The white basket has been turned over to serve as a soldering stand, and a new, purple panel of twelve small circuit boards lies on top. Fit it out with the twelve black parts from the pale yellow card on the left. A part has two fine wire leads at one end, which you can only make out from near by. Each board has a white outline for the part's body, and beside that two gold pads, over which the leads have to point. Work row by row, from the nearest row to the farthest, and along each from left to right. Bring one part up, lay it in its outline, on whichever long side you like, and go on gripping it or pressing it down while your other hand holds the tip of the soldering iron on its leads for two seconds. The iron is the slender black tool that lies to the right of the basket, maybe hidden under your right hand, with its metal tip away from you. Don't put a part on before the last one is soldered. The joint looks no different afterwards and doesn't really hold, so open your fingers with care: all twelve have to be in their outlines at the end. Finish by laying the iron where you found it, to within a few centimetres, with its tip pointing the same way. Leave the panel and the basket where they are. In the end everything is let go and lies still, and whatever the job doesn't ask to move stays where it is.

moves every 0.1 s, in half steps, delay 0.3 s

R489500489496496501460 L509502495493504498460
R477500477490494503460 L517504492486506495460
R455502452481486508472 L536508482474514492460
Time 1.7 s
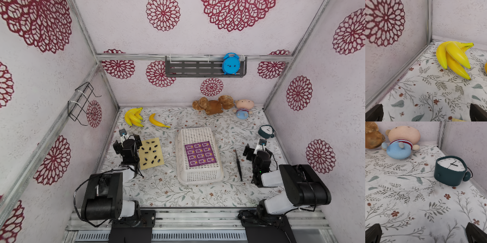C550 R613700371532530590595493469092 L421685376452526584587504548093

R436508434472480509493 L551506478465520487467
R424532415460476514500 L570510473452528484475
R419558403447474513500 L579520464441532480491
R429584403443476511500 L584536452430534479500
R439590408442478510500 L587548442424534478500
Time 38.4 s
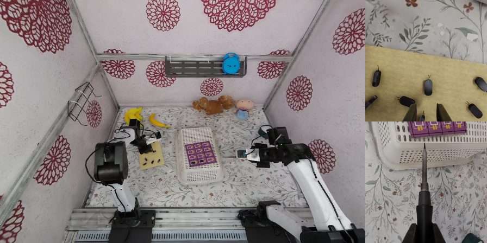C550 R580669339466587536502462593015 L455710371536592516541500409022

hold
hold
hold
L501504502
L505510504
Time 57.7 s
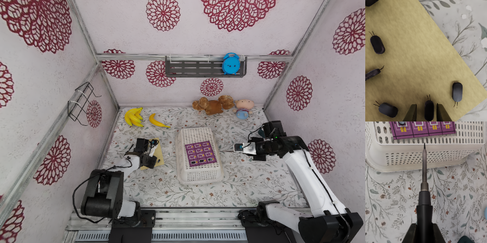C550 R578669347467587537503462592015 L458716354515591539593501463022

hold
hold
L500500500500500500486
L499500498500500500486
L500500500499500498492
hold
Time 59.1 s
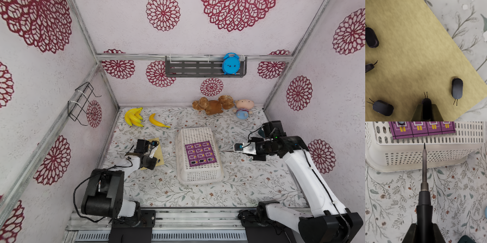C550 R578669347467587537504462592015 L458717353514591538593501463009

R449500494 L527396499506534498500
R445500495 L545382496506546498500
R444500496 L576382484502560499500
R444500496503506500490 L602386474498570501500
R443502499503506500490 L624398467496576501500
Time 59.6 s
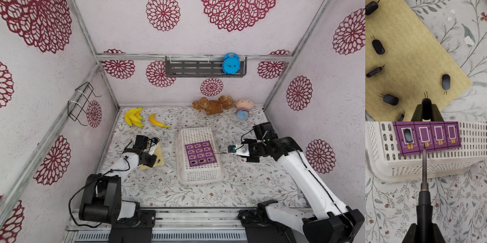C550 R569671345466587535501463593015 L460704355518591538589501454009

R444504500503506500490 L630408465496576501500
R450510504500508500490 L630432462493572501500
R454512506502508499490 L630448459494570502500
R459514509503506500490 L622470461496564501500
R463514511503506500490 L615486466497560500500
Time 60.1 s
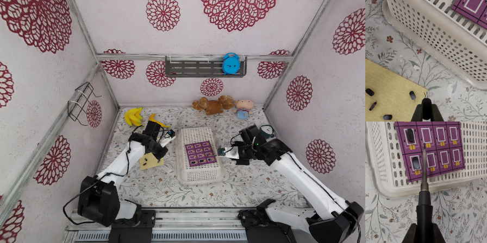C550 R558671342466587535500462593015 L481685354532590529563503422009

R471514512 L597504475499550498500
R474512512 L589514484500542497500
R480510510 L571518493502528496500
R482508509 L561516503504518495500
R486504508 L546508510505510494500
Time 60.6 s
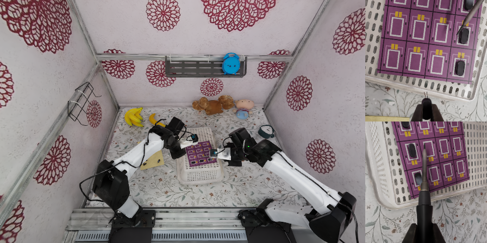C550 R552674342468588536502463593015 L505682348538592512529500404009

R488502507 L537502512507506492500
R491500507 L527494512507504492500
R491502505 L520488510507502492500
R491502505 L515490509505502494500
R491502505 L512490506504502495500
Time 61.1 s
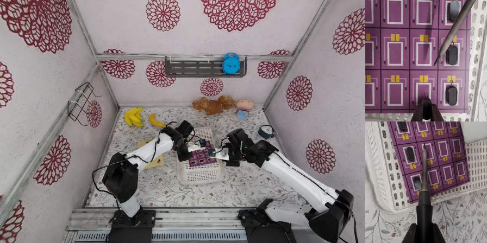C550 R551675343468587537504463593015 L513688348539592507520499402009

R492502503 L511490504
R495500504 L511492504
L510492503
L510492503
L507492502
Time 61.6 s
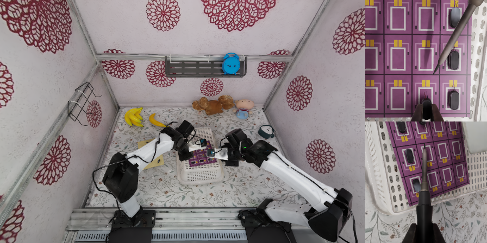C550 R549675343468587537503462592015 L514688348540591508520500402009

L506494501
hold
hold
hold
hold
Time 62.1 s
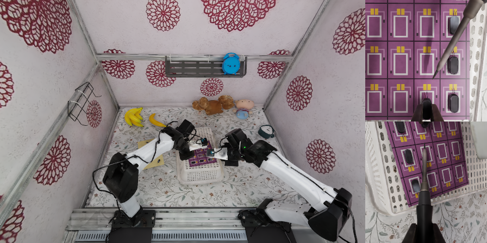C550 R549675343468587537503462592015 L515687349541591509519501402009

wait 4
R494502502 L497506500
R487504503 L498510501
R488504504 L498510501
R489504506 L497514500
R489502509 L496516498
R489504506 L496518498
R489506506 L495520496
R492508506 L495520496
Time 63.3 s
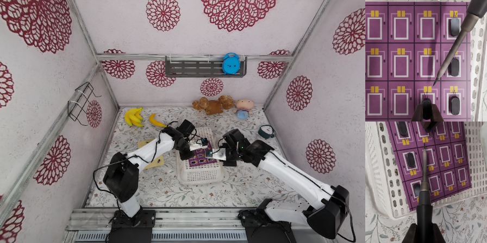C550 R548677343468588536502462593015 L516687349542590509519501402009

R496508505 L494518495
R498510504 L494518495
R501510502 L494516495
R503510500 L494514495
R502508499 L495512496
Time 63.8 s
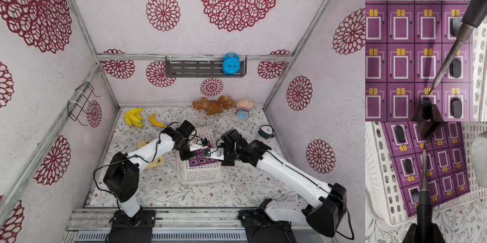C550 R546677344467587537503461592015 L516688349542590509519501402009

R502506499 L494512495
R502508499 L495510496
R503506500 L496508498
R503504500
hold
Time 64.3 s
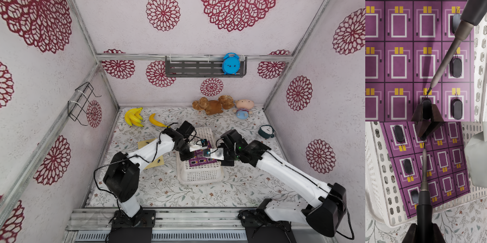C550 R546678344467587537503461592015 L515690349541591509519501402009

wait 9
L500500500
L500500500
hold
hold
hold
hold
hold
hold
hold
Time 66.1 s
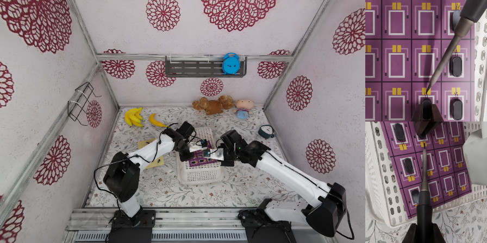C550 R546678344468587537503462592015 L515690349541591509519501402009

hold
hold
hold
hold
hold
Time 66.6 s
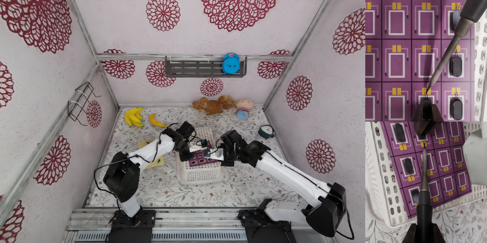C550 R546678344468587537503462592015 L515690349541591509519501402009

hold
hold
hold
hold
hold
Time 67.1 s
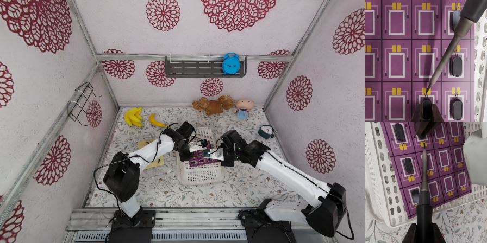C550 R546678344468587537503462592015 L515690349541591509519501402009

R503498500 L500496500501500502514
R504496502 L500492500501500502513
R507490499 L498488501501498502509
R510484497 L498480501
R522476496 L498474501
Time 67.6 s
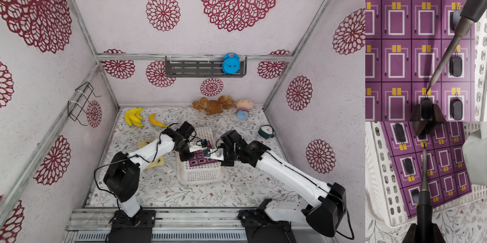C550 R546678344468587537503462592015 L515690349541591508519500402021

R531468494 L500466503
R548458496 L496450505504494499500
R559452494502496503490 L491438505504490499500
R565452495501494504490 L454436506503474500500
R566458494501490504490 L418434508503458500500
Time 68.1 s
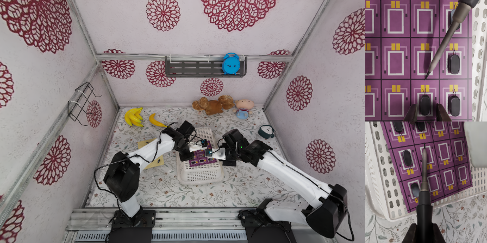C550 R550677345470588537504463593015 L515688349541591507519500402021

R557464491500488503490 L371454510503440500500
R548470490500488503490 L341480510503428500500
R531472488500488503490 L333524504500422503500
R521474488501488504490 L344548505502422503500
R507476487501488504490 L365566509506424501500
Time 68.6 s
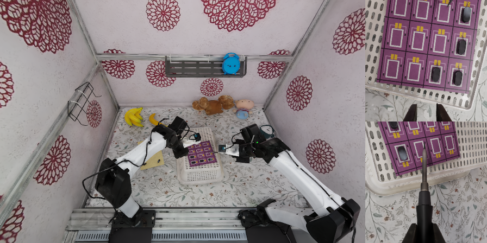C550 R564673347470588538507462592015 L503681350539591515536499407021

R500478487502490506490 L379572513510426500500
R494478489502492506490 L406570525513432500500
R493478491502494506490 L426568535516436501500
R495478491502496506490 L454556546517448499500
R495478491501496504490 L472550552517456499500
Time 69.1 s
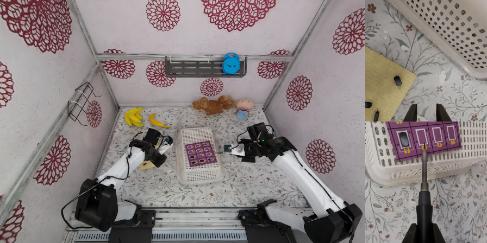C550 R568672346469588536504463593015 L474696345526594524575496434021

R497480492 L487534551517468499500
R496488495 L494522548516478501500
L494504538516484501500
L495492529514490502500
L493490521511492501500
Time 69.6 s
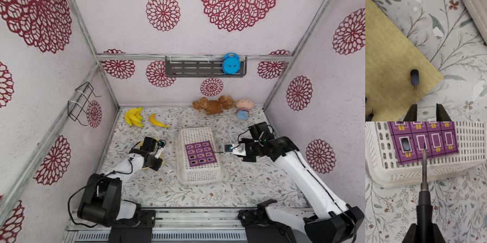C550 R567669345467587537503462592015 L467711349518593531589498455021

L493492513508492501500
L491492512507492502500
L492494509507492502500
L493494508506494501500
L495494504
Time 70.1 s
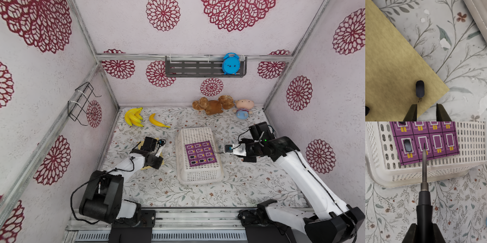C550 R567669345467587536502462593015 L467711352518592535590499456021

L498492504
L500492503
L500494503
hold
hold
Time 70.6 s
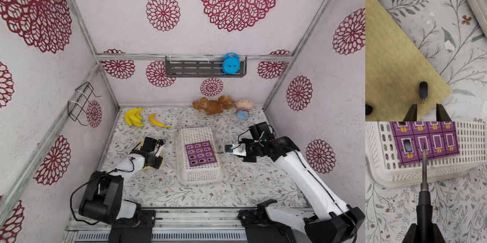C550 R567669345467587536502462593015 L467711352517591537591500459021

hold
L501504504
L501508507
L503518513
L502528516
L501534514
L500534510
L498526507
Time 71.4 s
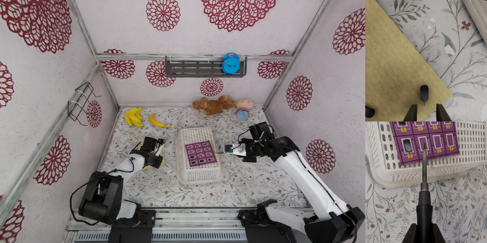C550 R567669345467587536502462593015 L467711354517591538591500459021

L498524504498502501500
L498518501
L498516501
L498514497
L498514497
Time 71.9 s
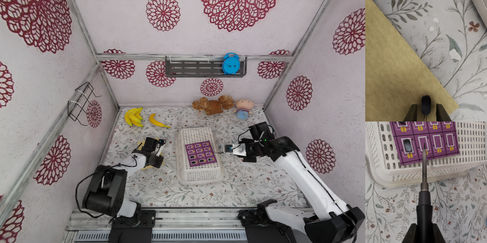C550 R567669345467587536502463593015 L467715356517591539591500459021

L498512497
L498512497
L498512497
L498508497
L499502498
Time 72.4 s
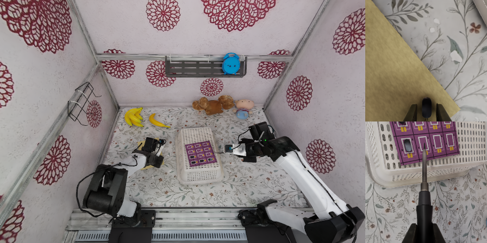C550 R567669345467587536502463593015 L467716356517591538591500459021

hold
hold
hold
L502500499500500500487
L502500499500500500487
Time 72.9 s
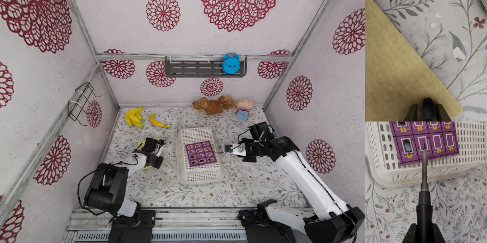C550 R567669345467587536502462593015 L467717355517591537591500458021

L502500499500500500492
hold
hold
hold
hold
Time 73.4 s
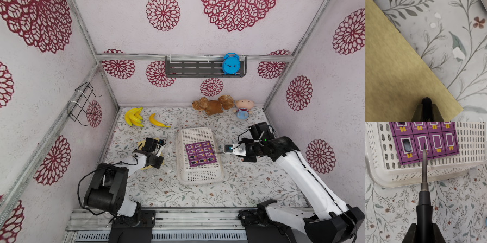C550 R567669345467587536502462593015 L467717355517591537591500458009

hold
L500488500
L500478500
L501472502500486500500
L501468504500474500500
L500466510503452500500
L500470513504436499500
L497472512504416499500
L493472513504402499500
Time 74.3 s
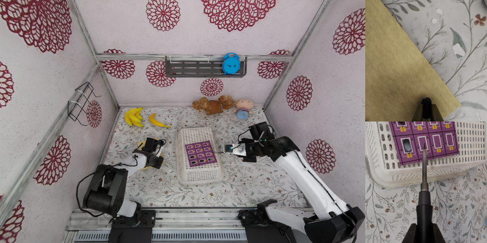C550 R567669345467587536502462593015 L467716354514592536593500464009

L491474515506392501500
L489482511504386502500
L485492504501382502500
L482494499501380504500
L480494498501384504500
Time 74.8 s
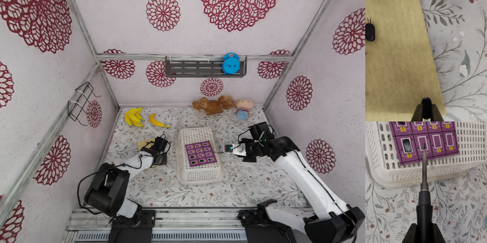C550 R567669345467587536502462593015 L470712355496592540600500509009

L479496493502388506500
L476498488502396506500
L475498484499404508500
L475498481499416508500
L478496482497426510500
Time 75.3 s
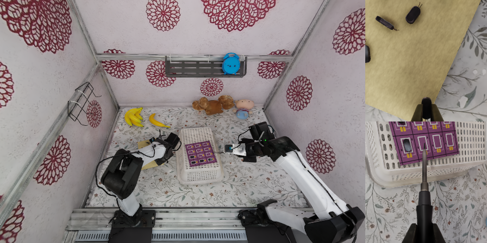C550 R567669345467587536502462593015 L472713358474592530574499568009

L478496479497440510500
L480494480496448511500
L480494480496460511500
L482494484496468511500
L482494484495480509500
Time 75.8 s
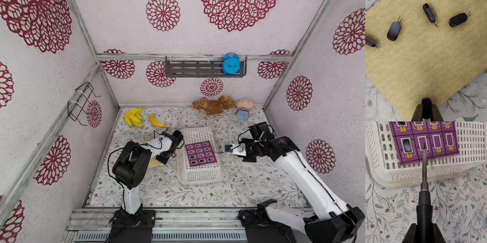C550 R567669345467587536502462593015 L471714358464592515534498594009

L483494485493488511500
L487494487493492511500
L489494489492496509500
L487494490493496508500
L487494490493498508500
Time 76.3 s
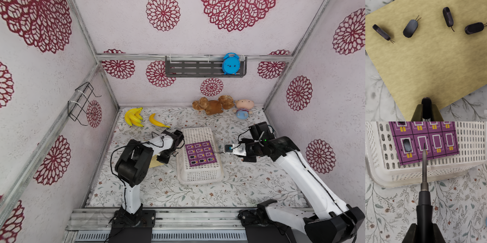C550 R567669345467587536502462593015 L471714357462592511523497597009

L490496490495500506500
L494496495
L496498498
hold
hold
